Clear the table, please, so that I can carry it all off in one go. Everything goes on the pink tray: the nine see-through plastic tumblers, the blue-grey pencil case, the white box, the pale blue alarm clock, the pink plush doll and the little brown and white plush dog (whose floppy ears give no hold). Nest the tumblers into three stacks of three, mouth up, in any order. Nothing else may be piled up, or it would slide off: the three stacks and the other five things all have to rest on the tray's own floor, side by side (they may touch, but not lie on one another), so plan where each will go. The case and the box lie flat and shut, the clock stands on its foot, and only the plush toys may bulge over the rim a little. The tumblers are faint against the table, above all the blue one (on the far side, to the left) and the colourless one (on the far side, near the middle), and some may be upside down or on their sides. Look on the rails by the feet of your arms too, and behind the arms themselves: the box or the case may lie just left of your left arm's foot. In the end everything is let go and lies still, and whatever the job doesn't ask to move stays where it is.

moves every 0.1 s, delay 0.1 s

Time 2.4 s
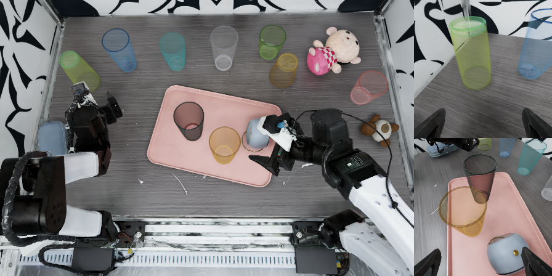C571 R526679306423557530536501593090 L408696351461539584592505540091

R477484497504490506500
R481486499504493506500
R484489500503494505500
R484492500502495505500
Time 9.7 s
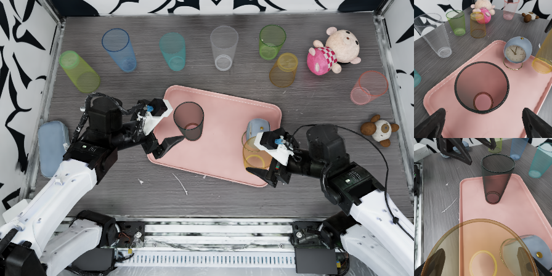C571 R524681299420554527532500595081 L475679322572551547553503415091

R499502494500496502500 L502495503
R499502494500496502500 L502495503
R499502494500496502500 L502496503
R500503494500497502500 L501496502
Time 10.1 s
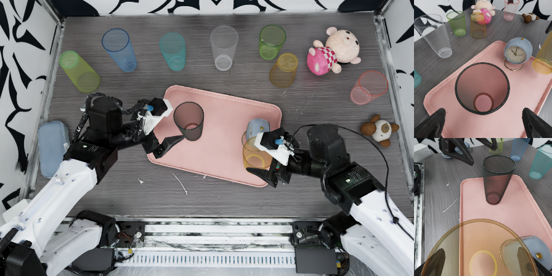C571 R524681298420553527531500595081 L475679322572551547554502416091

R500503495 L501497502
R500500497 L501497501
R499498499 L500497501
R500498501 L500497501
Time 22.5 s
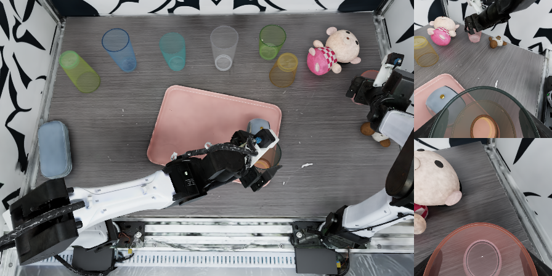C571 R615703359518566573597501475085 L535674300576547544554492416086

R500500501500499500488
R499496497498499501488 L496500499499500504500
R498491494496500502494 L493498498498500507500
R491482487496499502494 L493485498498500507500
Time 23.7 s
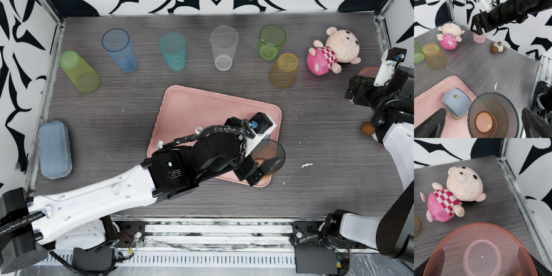C571 R603684350513566574598501482082 L530658302574551544556490418090

R480496472494497502500 L460509499491496507500
R479490471496497502500 L456508499491495507500
R478491470496497501500 L455510497490495507500
R480494472495497502500 L459512496490495508500
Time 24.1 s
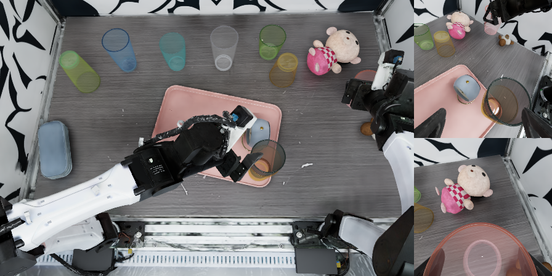C571 R598679345509566574599501486082 L519660304569557545562487422090

R479494472495497501500 L457512496489494508500
R480495471494498501500 L455513496487494509500
R482495474495498501500 L458513495488495508500
R483491474496498501500 L455513494487495509500
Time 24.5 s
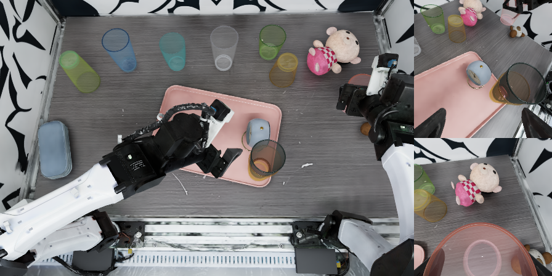C571 R591674339505567574600502491082 L507662306562565544568483429090

R483488475496498501500 L454515491486495509500
R485489478497499501500 L460514491487495509500
R483484478498499500500 L458514490487495509500
R483483477498499500500 L456515490486495509500
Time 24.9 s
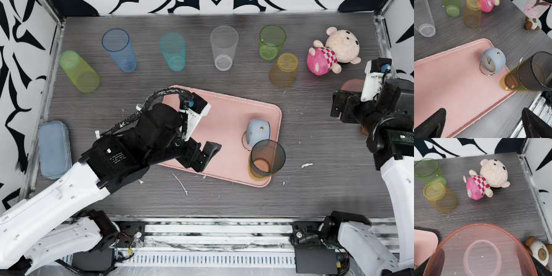C571 R585671334502569573600502495082 L495665308554573542575481436090

R486485480 L461511491487495508500
R486484479499499500500 L460510490487495508500
R485484478498499500500 L459510488486496508500
R487488480 L464505490489497507500
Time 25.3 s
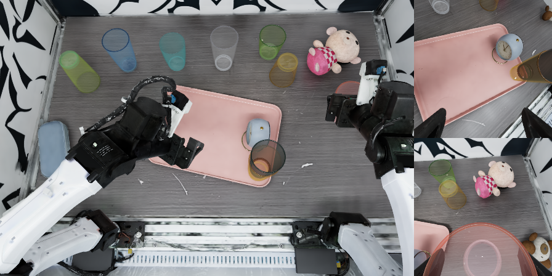C571 R578666329499569573600502499082 L483669309546581537582478447090

R486485480499500500500 L463503490489497507500
R485485479499500499500 L462502490489497507500
R488488481 L467500491490498505500
R488485481500501499500 L465503490489498506500
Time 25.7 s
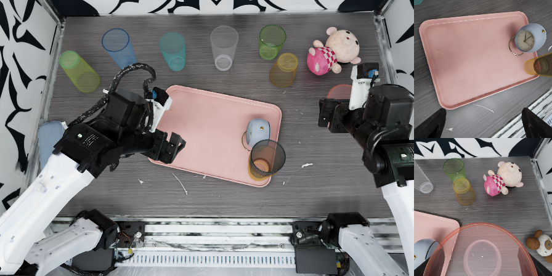C571 R571661325495569573600502505082 L471673311537587533588478457090

R488486480500502499500 L464505489488498506500
R489488482 L468504490489498506500
R489486482500502500500 L466506490488498506500
R490486482500502500500 L465507489487498505500
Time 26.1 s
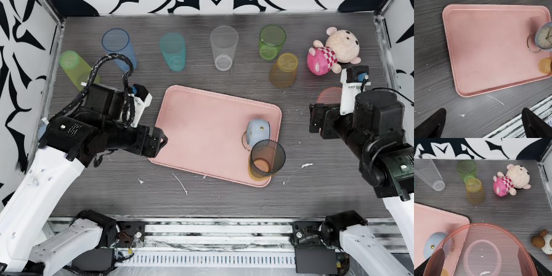C571 R565657321492568573600502508082 L459675312531591528592479467090

R490488483 L467506490488497505500
R489487483500502499500 L467506489487497505500
R489487483500503499500 L466506489487497505500
R491488484 L468505490488498504500
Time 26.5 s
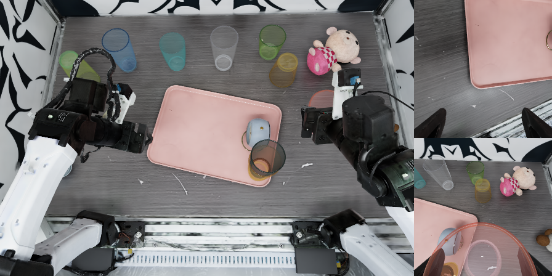C571 R558652317489567573599503512082 L448678313524594522595481477090

R492489485500503499500 L466506489488497504500
R492491485499503498500 L465507489488497504500
R493492487499503498500 L467505489489497504500
R490491487500503498500 L466506489488497505500
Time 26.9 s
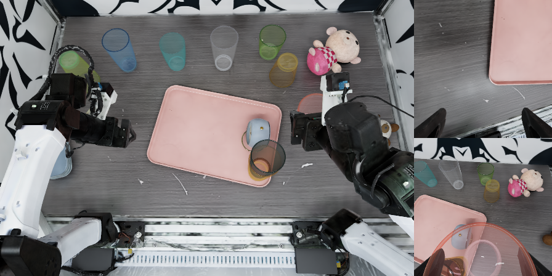C571 R550648313485567573599504517082 L436681315520597516598482488090

R490491486500503498500 L464507489488497505500
R492492487500503498500 L467506489489497505500
R493492489500503499500 L465507488488497505500
R494493489501504498500 L464506488487497505500
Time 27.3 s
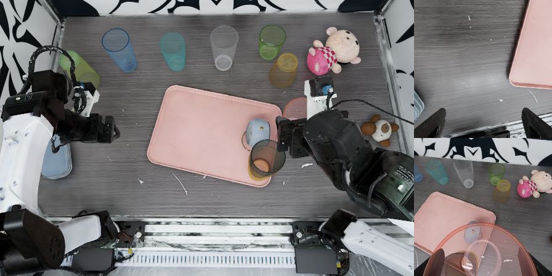C571 R542645309482567572598504521082 L424685316514598512599486497090

R495494490501503498500 L468505488488497505500
R496495491501503498500 L467506487487496505500
R499496493501504498500 L466507486487496505500
R500497494501504497500 L468505488488497504500
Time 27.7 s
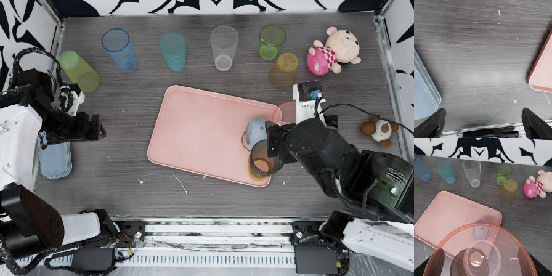C571 R536643306479567572597505523082 L412689317509599506599491506090

R499498494501504497500 L466506487487496504500
R499498494501504497500 L466506488487496504500
R501498495501504498500 L470505488488497503500
R500499495502504498500 L469506488487497503500
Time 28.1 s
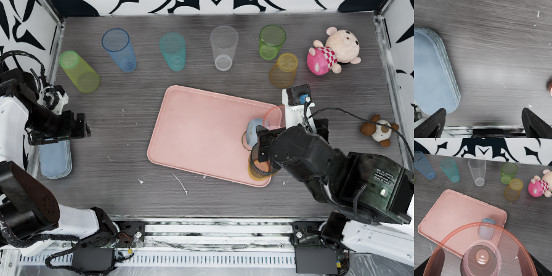C571 R531643303478567571597506525082 L400692317504600499599497515090

R499501495502504497500 L467507488487497503500
R500501495502504497500 L472505489488497502500
R502503497502504497500 L473506488488497501500
R505504498502504497500 L477505489489498501500
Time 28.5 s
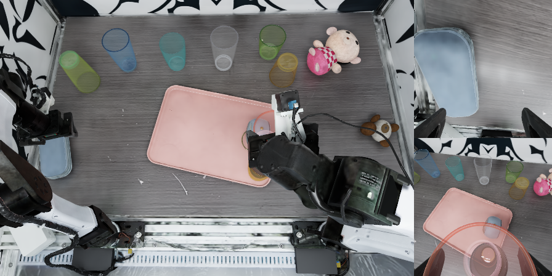C571 R526643301477567570596506526082 L389696318500600492598501522090

R505504499502504497500 L478504490490499500500
R505506499502504496500 L482503489490499500500
R507506501502504496500 L491500489491501499500
R509507501502504496500 L494500488492501498500
